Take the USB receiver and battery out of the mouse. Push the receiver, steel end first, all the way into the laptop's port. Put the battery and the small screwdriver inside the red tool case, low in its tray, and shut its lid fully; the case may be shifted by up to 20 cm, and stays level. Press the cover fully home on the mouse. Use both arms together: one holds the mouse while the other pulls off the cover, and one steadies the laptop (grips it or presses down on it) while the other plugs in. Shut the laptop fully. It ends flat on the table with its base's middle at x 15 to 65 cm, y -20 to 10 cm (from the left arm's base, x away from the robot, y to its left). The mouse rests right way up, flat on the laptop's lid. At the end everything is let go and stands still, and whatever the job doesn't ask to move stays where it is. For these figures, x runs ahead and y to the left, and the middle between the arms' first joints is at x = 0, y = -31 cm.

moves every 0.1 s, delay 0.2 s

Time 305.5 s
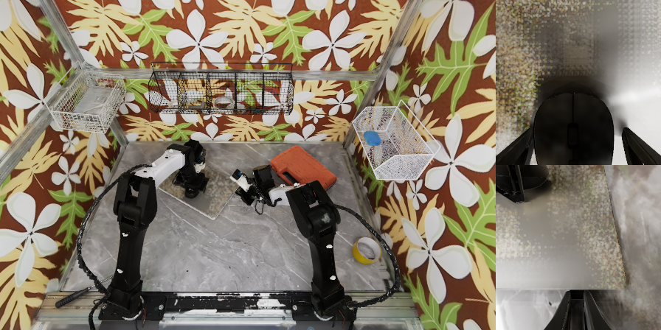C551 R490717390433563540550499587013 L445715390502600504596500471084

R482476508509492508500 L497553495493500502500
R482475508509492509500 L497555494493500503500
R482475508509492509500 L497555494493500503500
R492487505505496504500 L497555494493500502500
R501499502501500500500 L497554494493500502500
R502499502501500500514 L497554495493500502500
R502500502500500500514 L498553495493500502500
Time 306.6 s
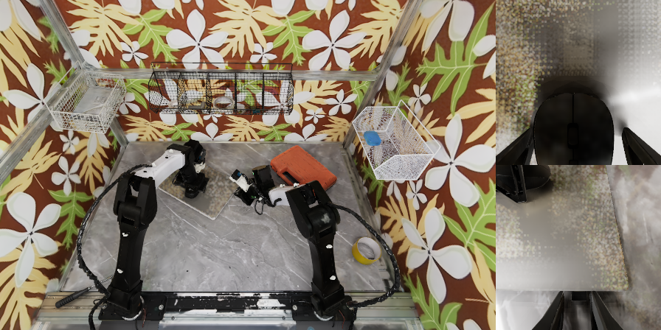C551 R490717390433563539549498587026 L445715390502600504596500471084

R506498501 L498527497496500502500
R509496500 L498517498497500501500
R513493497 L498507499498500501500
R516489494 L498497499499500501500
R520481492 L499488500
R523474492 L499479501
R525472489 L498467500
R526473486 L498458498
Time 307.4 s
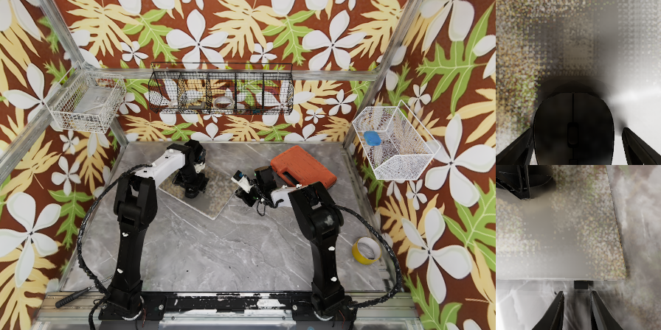C551 R492715388433563540550498587026 L445715390501600503596500471084

R520484487 L497459493
R514494490497499499500 L496461491
R509503492496499499500 L496463491
R508506492496500499500 L497460494504500499500
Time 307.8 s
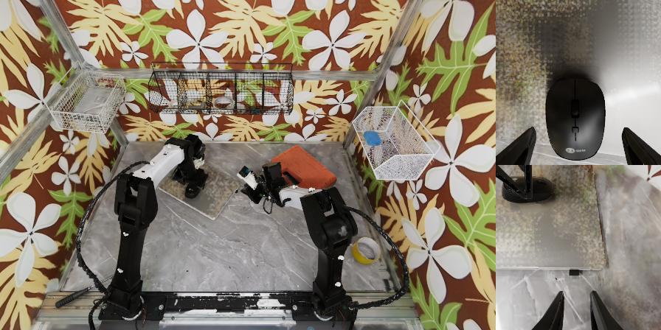C551 R497706387432560542550495586026 L444709389501600501596500471084

R508505494496500499500 L498459497506500498500
R508504494497500499500 L498459498507500498500
R506502496 L499461499507500498500
R504500497 L499464499506500498500
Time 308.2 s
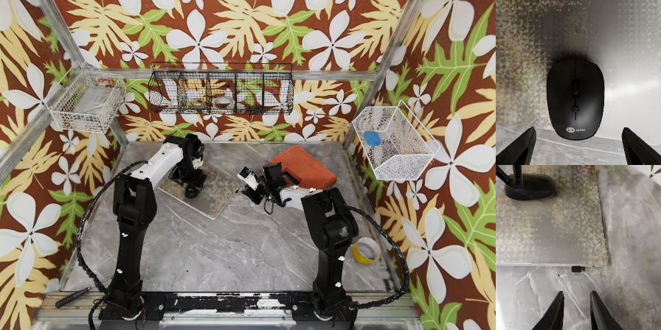C551 R498707385433562541550497587026 L444705386500600498596500471084

R501497499 L499465500506500498500
R500496500 L499466500506500498500
R500497501 L500468501506500498500
L500470501506500498500
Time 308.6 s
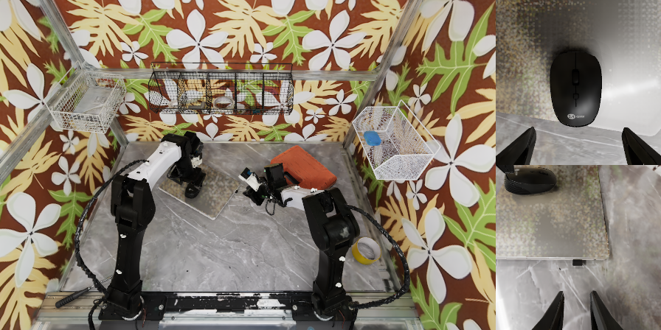C551 R499708384433563540550498587026 L443702385500600498596500471084

L500472502506500498500
L500473502506500498500
L500473503507500498500
L500473503507500498500
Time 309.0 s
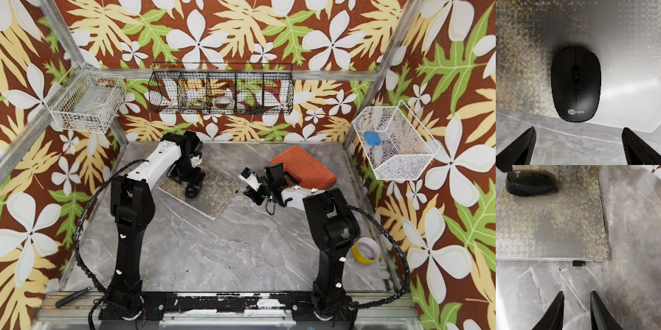C551 R499707384433563540550498587026 L443701385500600498596500471084

L500476503506500498500
L500483503504500499500
L500495501
L500504499
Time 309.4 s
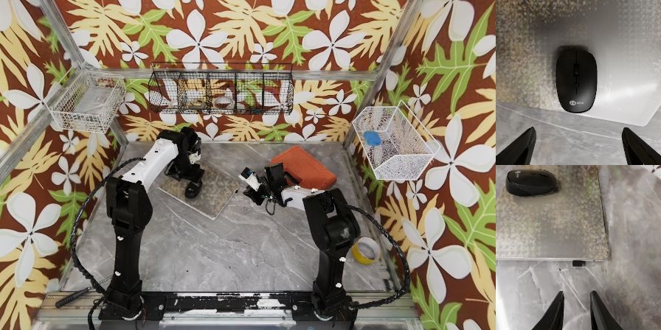C551 R499707384433563540550498587026 L443694386502600504596500471084

L499507498
L499507499
L499507499
L500506499
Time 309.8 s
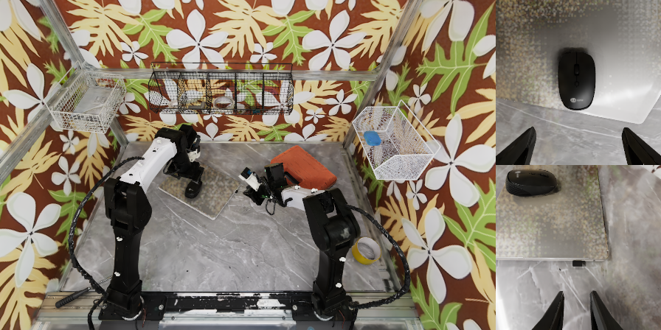C551 R499707384433563540550498587026 L443693386502600505596500471084

L500506499
L500506500
L499505500
L499505500
L500505500
L500504500
L500503501
L500502501
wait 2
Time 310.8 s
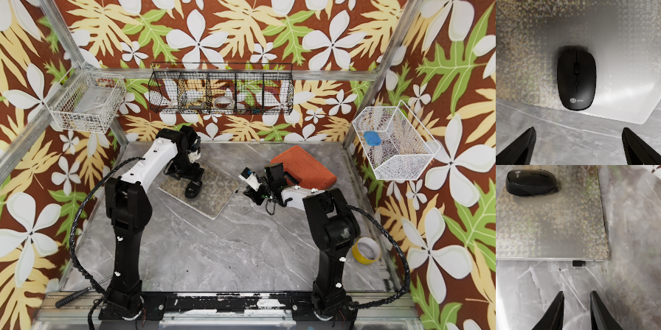C551 R499707384433563540550498587026 L443694385501600503596500471084

hold
hold
hold
hold
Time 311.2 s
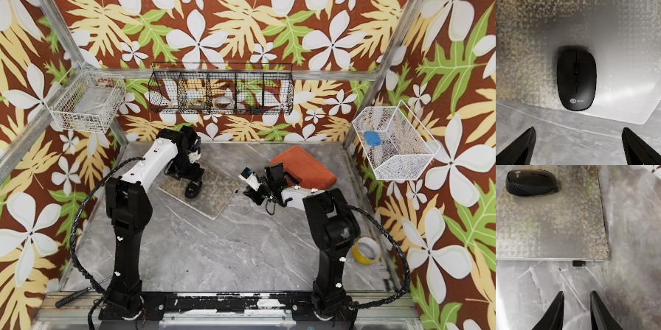C551 R499707384433563540550498587026 L443694385501600503596500471084

hold
hold
hold
hold
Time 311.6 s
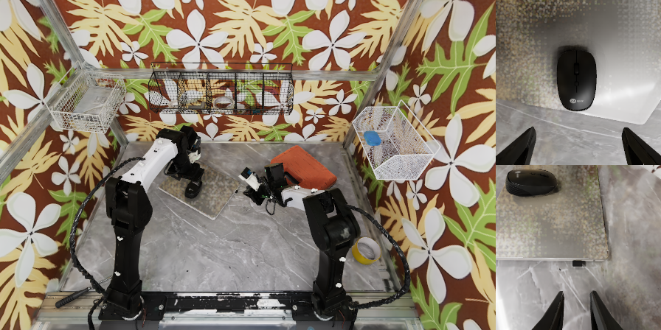C551 R499707384433563540550498587026 L443694385501600503596500471084

hold
hold
hold
hold
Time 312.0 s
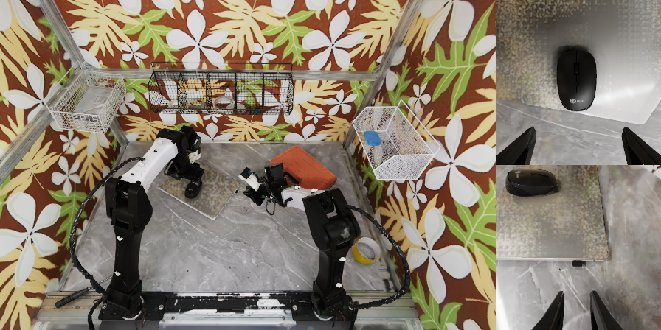C551 R499707384433563540550498587026 L443694385501600503596500471084

done
